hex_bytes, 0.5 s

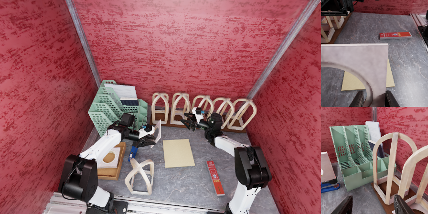R 171 649 532, -87 4 48, 48 1 88, 50. L -18 675 383, 91 42 -1, -1 -2 -100, 25. Camera 872, 2 72 69, 100 -3 0

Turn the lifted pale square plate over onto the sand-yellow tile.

88276282AA6384A7E26D69687389D778FA587D9FFF
